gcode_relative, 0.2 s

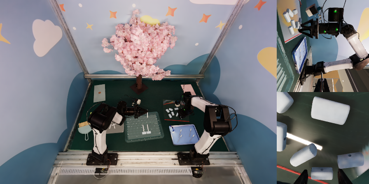R 311 -307 23, 0 0 -100, 42 -91 0, 48. L 291 6 135, -1 -100 -1, 2 -1 100, 4. Camera -128 66 883, 63 0 -77, 0 -100 0

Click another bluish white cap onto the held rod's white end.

T1 G91 G1 X-0.3 Y0.0 Z0.3 A0.0 B0.0 C0.0 S49.1
T2 G91 G1 X0.0 Y0.0 Z0.0 A0.0 B0.0 C0.0 S0.8
